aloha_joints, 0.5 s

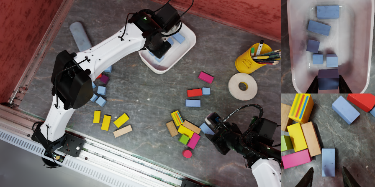R joints -4 80 38 -37 -26 -64, 241 -250 54, 20 41 -89, 89 -46 -1, 45. L joints -27 133 121 -58 0 -3, 474 58 102, 30 -15 -94, -42 -91 1, 29. Camera 125 13 786, 21 7 -97, 35 -94 1
[-0.476, 2.329, 2.112, -1.008, -0.006, -0.051, 0.32, -0.064, 1.391, 0.661, -0.646, -0.455, -1.112, 0.50]

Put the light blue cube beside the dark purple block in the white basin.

[-0.487, 2.378, 2.019, -0.871, -0.009, -0.061, 0.21, -0.064, 1.505, 0.575, -0.448, -0.453, -1.119, 0.51]
